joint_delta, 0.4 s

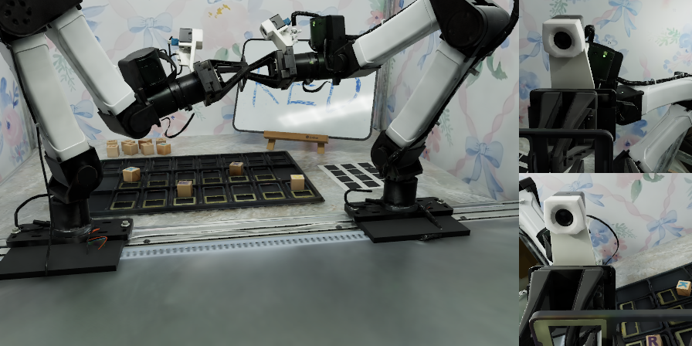R joints 30 61 32 21 -62 16, 178 -34 270, -3 100 -6, 92 0 -40, 11. L joints -53 75 15 81 25 -33, 140 -14 279, 15 -94 32, -91 -1 41, 28. Camera -756 90 373, 93 -15 -32, -16 -99 0

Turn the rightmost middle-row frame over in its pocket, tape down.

R500500501498500500489 L502503506506501499499
